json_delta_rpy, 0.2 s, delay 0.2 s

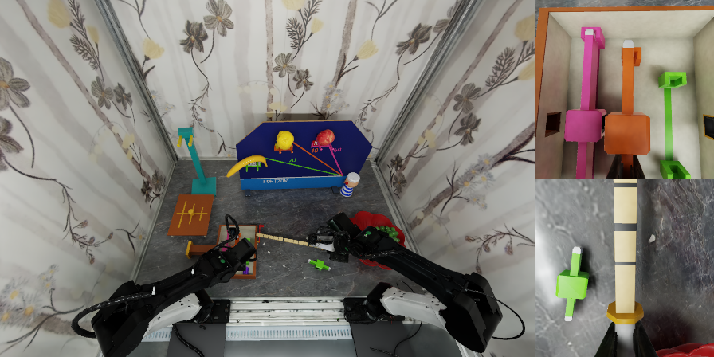R 196 -169 89, 28 16 -95, 95 -20 25, 14. L 183 200 48, 50 1 -86, -2 -100 -2, 8. Camera -119 86 912, 63 -2 -78, -1 -100 1

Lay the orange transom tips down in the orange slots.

{"right": {"grip": 0.00}, "left": {"position": {"x": 0.2, "y": -0.2, "z": -0.6}, "grip": 0.00}}
